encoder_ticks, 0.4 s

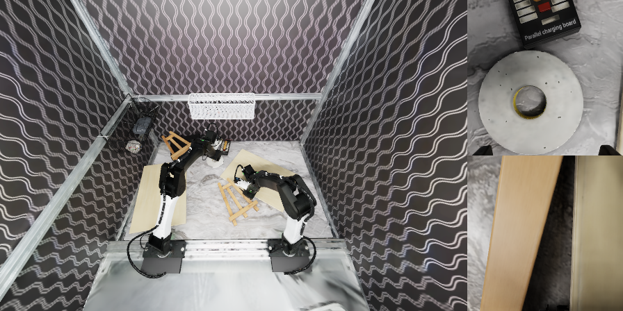R joints 29 105 59 -35 -4 -28, 293 -128 14, 11 15 -98, 84 -55 1, 5. L joints -23 136 123 -50 -1 5, 529 86 105, 43 -16 -89, -45 -89 -6, 71. Camera -128 -37 911, 63 0 -78, -1 -100 0
2381,3238,2721,1647,2005,1735,5,1789,3591,3447,1476,2038,2101,71

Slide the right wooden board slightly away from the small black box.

2381,3238,2721,1647,2005,1735,5,1789,3597,3447,1446,2086,2127,72
